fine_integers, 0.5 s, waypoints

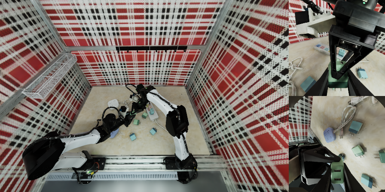R 302 16 167, -25 58 -78, 46 -63 -62, 26. L 292 24 165, 65 -72 -24, -71 -69 14, 39. Camera -53 -67 796, 64 0 -77, -1 -100 -1
30196,1619,16736,-23575,-7062,971,2577,29219,2400,16477,19758,-7039,14541,3921

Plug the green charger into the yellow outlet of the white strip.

30102,1658,16739,-23523,-7016,1059,0,29254,2492,16333,19757,-7037,14539,5824
